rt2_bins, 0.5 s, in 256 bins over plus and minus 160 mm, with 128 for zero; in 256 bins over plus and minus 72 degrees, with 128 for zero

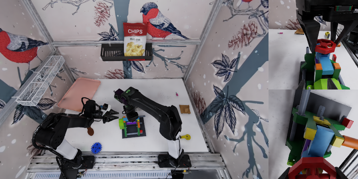R 238 -34 159, -2 -2 -100, -92 -39 2, 53. L 258 65 149, 0 -99 -12, -100 -1 3, 31. Camera -127 -58 881, 64 0 -77, -1 -100 -1

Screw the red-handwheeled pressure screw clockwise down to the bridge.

0 128 128 127 128 128 132 56 128 128 128 128 128 128 175
